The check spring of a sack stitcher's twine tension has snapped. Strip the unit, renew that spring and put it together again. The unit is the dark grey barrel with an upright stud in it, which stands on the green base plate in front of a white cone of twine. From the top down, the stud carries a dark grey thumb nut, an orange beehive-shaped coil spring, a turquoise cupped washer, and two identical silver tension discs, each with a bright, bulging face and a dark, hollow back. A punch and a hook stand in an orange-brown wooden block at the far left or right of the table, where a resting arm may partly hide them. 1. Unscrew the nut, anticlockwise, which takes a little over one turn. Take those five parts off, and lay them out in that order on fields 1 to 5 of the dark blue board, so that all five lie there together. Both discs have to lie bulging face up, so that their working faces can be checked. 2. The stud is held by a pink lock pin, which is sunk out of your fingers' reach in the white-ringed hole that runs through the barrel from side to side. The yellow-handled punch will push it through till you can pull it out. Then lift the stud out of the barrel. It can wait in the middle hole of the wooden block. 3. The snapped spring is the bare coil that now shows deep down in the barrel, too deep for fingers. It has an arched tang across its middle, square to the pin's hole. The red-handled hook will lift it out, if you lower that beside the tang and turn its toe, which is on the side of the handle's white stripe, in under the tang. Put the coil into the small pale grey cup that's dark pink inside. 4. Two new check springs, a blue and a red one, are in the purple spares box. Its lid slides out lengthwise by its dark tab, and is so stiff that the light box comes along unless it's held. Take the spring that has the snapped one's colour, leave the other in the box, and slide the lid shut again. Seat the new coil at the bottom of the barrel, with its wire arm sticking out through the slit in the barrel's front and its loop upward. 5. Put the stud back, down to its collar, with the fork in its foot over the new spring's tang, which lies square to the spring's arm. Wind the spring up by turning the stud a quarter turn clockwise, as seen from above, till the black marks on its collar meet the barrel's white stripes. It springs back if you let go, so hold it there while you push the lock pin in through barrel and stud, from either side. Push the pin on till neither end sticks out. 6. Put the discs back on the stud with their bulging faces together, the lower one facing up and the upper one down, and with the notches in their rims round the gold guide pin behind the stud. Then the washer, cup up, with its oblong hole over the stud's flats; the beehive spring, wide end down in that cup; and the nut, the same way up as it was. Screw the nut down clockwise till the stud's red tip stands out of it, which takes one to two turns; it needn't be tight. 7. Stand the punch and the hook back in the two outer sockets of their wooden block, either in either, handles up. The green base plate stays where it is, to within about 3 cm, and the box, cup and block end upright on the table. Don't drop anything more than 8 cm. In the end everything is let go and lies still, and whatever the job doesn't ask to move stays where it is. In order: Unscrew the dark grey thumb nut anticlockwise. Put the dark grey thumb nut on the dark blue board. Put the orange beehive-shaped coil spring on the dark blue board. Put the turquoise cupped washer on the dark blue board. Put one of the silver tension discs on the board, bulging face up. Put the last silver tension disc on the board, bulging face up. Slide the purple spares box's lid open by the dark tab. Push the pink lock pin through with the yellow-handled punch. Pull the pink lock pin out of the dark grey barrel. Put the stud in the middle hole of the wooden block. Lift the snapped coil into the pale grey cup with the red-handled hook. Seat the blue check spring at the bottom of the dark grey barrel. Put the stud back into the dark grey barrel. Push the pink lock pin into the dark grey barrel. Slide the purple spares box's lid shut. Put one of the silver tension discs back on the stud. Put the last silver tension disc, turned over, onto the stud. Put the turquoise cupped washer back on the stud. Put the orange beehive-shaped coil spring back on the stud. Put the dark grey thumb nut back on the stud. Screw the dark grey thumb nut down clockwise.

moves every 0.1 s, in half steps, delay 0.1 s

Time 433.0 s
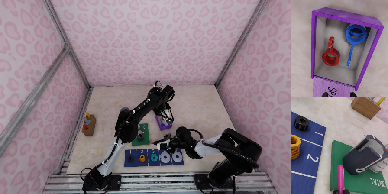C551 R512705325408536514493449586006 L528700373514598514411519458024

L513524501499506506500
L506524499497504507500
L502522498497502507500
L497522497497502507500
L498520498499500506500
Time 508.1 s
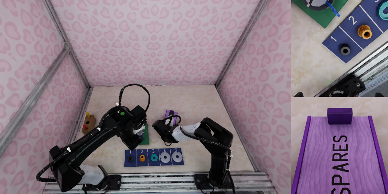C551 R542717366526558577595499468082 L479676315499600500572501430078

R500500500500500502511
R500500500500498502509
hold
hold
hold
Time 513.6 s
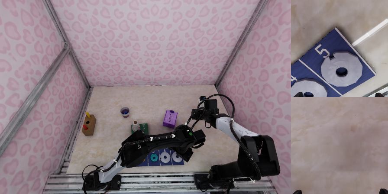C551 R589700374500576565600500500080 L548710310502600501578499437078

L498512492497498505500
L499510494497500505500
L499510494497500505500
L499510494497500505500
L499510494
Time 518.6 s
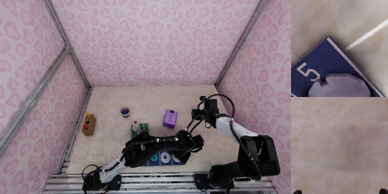C551 R589700374500576565600500500080 L548722310499600500579500438061

L500478500
L497458503
L495440507
L471426519501496496500
L451414527501494496500
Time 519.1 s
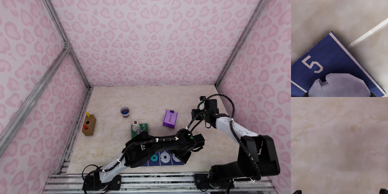C551 R589700374500576565600500500080 L548718310498600499579501438061

L421398542503492493500
L407384553502490491500
L397384553505490493500
L398390551503492493500
L395398545503494497500
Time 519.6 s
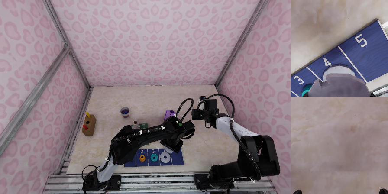C551 R589700374500576565600500500080 L534701319501600500584499445061

L392402542502494498500
L388404541502494500500
L386402539502494500500
L386406539502494500500
L388406541503496497500
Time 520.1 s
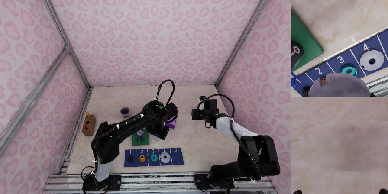C551 R589700374500576565600500500080 L512683331501600500589499454061

L403430535503498497500
L418456526504500499500
L438476516502502500500
L452488513
L464490506502502500500
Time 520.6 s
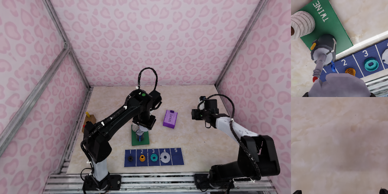C551 R589700374500576565600500500080 L498676338501600500591500458061

L470494502
L476496501
L476498503503502497500
L479496509503500497500
L484494510505500497500
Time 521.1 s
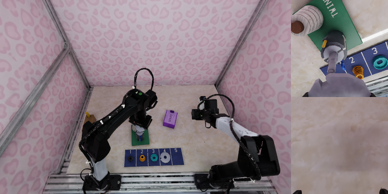C551 R589700374500576565600500500080 L493678339498600497591501458061

L489498506507500496500
L493500504507502496500
L495500503507502494500
L497496505507502494500
L497492505507500494500
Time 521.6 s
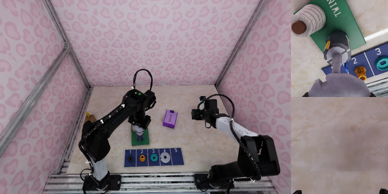C551 R589700374500576565600500500080 L492681339497600496591501458061

L497490503509500494500
L495488503507500494500
L495488503507500494500
L495486503509500494500
L495486503509500494500
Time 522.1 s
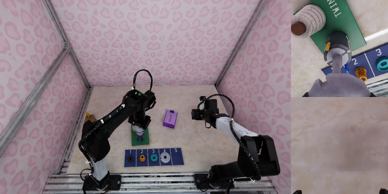C551 R589700374500576565600500500080 L492681339497600496591501458061

L497486503507500494500
L498490502
hold
hold
hold
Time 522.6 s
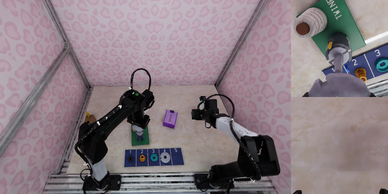C551 R589700374500576565600500500080 L491679340500600499591500458061

L500508500
L498514500
L498518500
L500518502
L503510503
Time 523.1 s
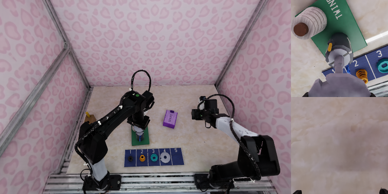C551 R589700374500576565600500500080 L491682339499600498591500458062

L503508503
L502510502
L500508500
L500508500
L500508500
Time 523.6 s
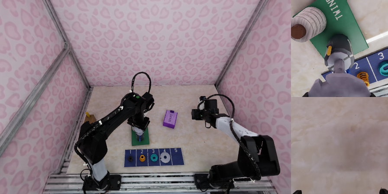C551 R589700374500576565600500500080 L491684340500600499591500458062

L500504500
hold
hold
hold
hold
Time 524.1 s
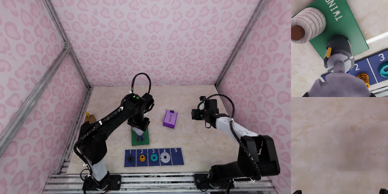C551 R589700374500576565600500500080 L491685340500600499591500458062

hold
L500508502
L503520503502502500500
L503534503
L503540503
L505540505
L506538507
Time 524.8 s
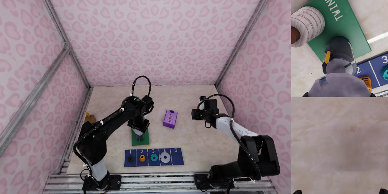C551 R589700374500576565600500500080 L490691339499600499590500457062

L506526507
L506520507
L505520505
L503516503
L502516502
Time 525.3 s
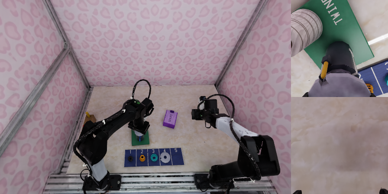C551 R589700374500576565600500500080 L491695339500600499590500457062

L503514503
L500516502
L500518500
L500520500
L500518500498500502500
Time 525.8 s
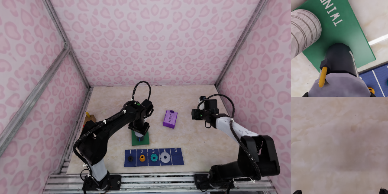C551 R589700374500576565600500500080 L491698339501600500590499457062

L500512500
L500510500
L500510500
L500510498
L498510498
L498510498
L498508498
L500508498
L500508500
L500508500
L500506500
hold
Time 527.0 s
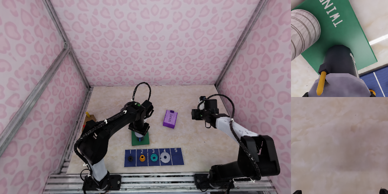C551 R589700374500576565600500500080 L491700339500600499590500457062

hold
hold
L500500500500500500515
L500500500500500500515
L500500500500500500509
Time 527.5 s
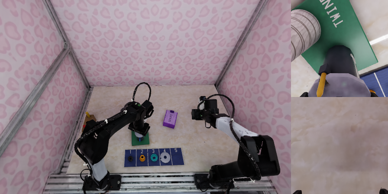C551 R589700374500576565600500500080 L491700340500600499590500457075

hold
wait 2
R477504478494494499500 L497478497
R456508458489488496500 L495454495498500500500
R449512446485484495500 L494442493
R450512431482484492500 L497430497
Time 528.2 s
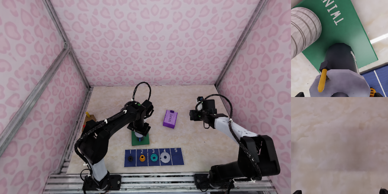C551 R582700371496578562600499508080 L491697340500600499590500457075

R457514423479486490500 L497430495
R453518416475486489500 L497426495500500500500
R471518433480492492500 L497442495
R475520432477492491500 L494448491499500496500
R472520428477492491500 L493450487499500494500
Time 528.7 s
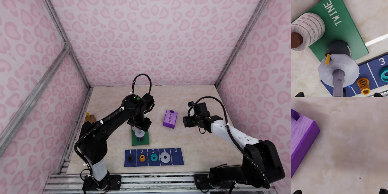C551 R572702361492584553598496520080 L491687341500600500590500457075

R460518419475488489500 L496440491502500489500
R473512434482492492500 L498446492501498487500
R477512433481494490500 L498448492504498481500
R473512432479494490500 L502450489506498472500
R461514423477488489500 L504448491509500465500
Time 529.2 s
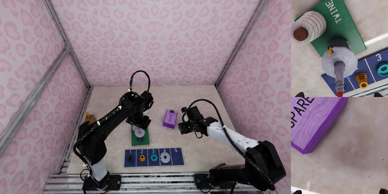C551 R563705350491590543595495531080 L491682341503600501591497458075

R475508440482494492500 L507458492506500470500
R478506443484496491500 L511462496507502468500
R471504443481494490500 L516468497509504465500
R457506434479488488500 L514464497510504461500
R472506449481494490500 L514462499511504467500
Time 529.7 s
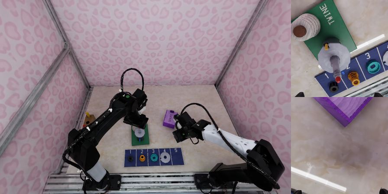C551 R553707338490594532590495542080 L490677339518598503590485460075

R476510446481494490500 L518460500513504464500
R472510438479494488500 L518466500514506462500
R458510427477488489500 L516466499516506460500
R472506445481492490500 L517464502515506466500
R476508444479494490500 L521460504517508464500
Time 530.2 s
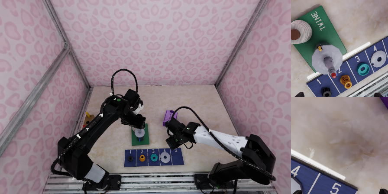C551 R542709326492598520584496554080 L490674339535593509587471459075

R470508439477492489500 L524462505518508461500
R457510425475488487500 L519466502518508459500
R470508439479492490500 L519462502517508466500
R478506443479494490500 L522460506521510465500
R483504448481496488500 L522462506523512464500
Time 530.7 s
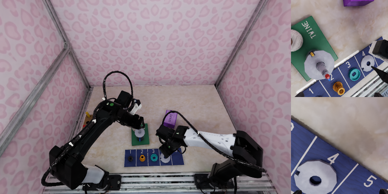C551 R534711316494599510579498562080 L491672339549586513581461456075

R478504447481494488500 L519466504523512464500
R483506450483494489500 L519462504521512467500
R499504466486498491500 L520462506521510473500
R510500479490502492500 L520460506525512466500
R514498487492504491500 L519460504530516457500
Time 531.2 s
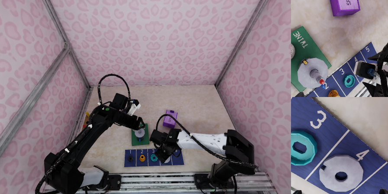C551 R528712310496600504575500566080 L492671339559579517575454452075

R512498491494504491500 L519458502536518451500
R512498491494502493500 L523448503544522448500
R514498491494502493500 L528442504550526446500
R512498491494502493500 L526438507552528446500
R509498494497502495500 L526436507554530449504
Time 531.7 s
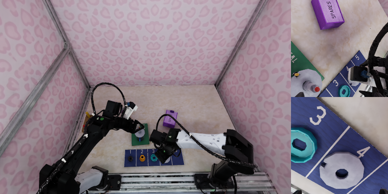C551 R529712309498600502576500566080 L492672338578558523559445441075

R505500497 L523436503557532451500
L522434499562532454500
L520432498564534455500
L518430496567534459500
L515430495567534461500
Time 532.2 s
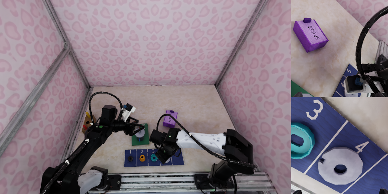C551 R530711308500600501576500565080 L494669339591533524538450422079

L512434491568536465500
L510440490569536469500
L510444488570536473500
L507446484571536477500
L506448482571536478500
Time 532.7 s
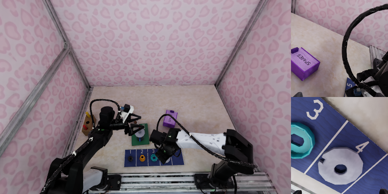C551 R530711308500600501576500565080 L496666340598512515518470406079

L502450481571534480500
L500456480558526485500
L498462480543518491500
L498466480530512496500
L496476482520510498500
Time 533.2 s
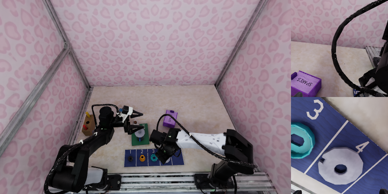C551 R530711308500600501576500565080 L497662339600502505505493400079

L497480486516508497500
L497480488514506497500
L498482490512504497500
L498488492506502499500
L497492497
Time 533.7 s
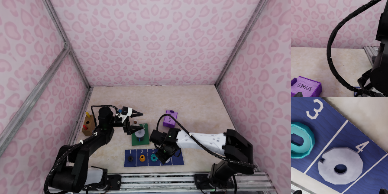C551 R530711308500600501576500565080 L497660338600501502502499400079

L500496498
hold
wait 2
R497516505
R495530507500500502500
R493534508
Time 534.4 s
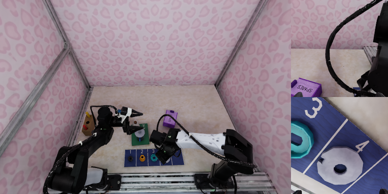C551 R530714308501600500576499565080 L496659337600500502502500400079

R494530510
R490522510503502505500
R492520510503502505500
R494518510
R494512510
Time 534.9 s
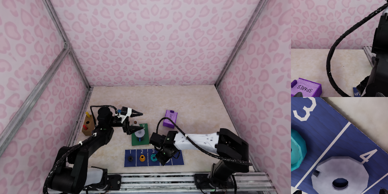C551 R530719308501600500576499565080 L496659337600500502502500400079

R495512507
R497512507
R501516506500502500500
R499510506
R497506507
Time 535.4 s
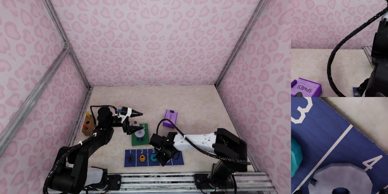C551 R531722308501600500576499565080 L496659337600500502502500400079

R497500507
R497498507
R497498507
R499498506
R499498504
R499498504
R499498504
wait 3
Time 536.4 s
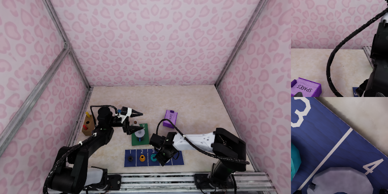C551 R530722308501600500576499565080 L496659337600500502502500400079

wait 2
R498498500500500502495
R498500500500498502495
R498500500500498502490
R500500500500500500490
R500500500500500500490
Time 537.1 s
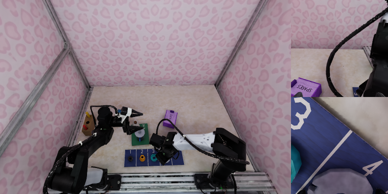C551 R530722308500600501576499565068 L496659337600500502502500400079

R502500500500500500490
R502500500500500500490
R502500500500500500490
R502500498500500500495
R502500498500500500495
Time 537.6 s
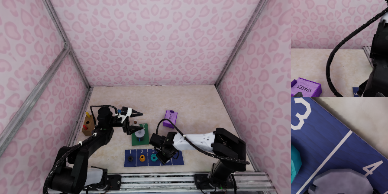C551 R530722308500600501576500565061 L496659337600500502502500400079

R502500500500500500495
R502500500500500500505
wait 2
R502486498 L521500493
R503472497 L542500487500502500500
R500452502497502505500 L538500488
R495432505496502509500 L522500495
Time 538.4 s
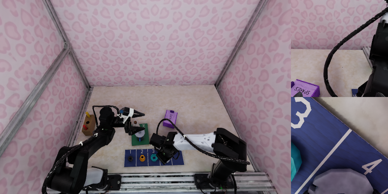C551 R531721308500600500577500564061 L501659335600500499499499400079

R485424517493508524500 L503500505
R478424523489510535500 L499500506
R478430523485512542500
R474432520483510545500
R467434517482508547500
